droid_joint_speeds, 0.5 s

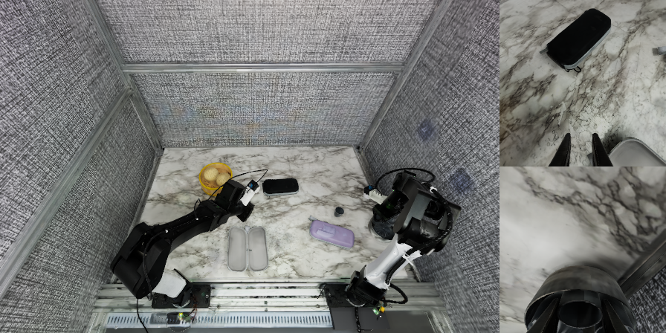R joints -34 109 75 -56 0 -60, 285 -491 54, -1 0 -100, 46 -89 0, 38. L joints -35 84 47 -8 7 7, 309 62 126, 50 -50 -71, -71 -70 0, 20. Camera -125 60 905, 63 0 -77, 0 -100 -1

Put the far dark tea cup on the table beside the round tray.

[0.00, -0.07, 0.17, -0.24, 0.00, 0.00, 0.62, 0.00, 0.00, 0.00, 0.00, 0.00, 0.00, 0.79]
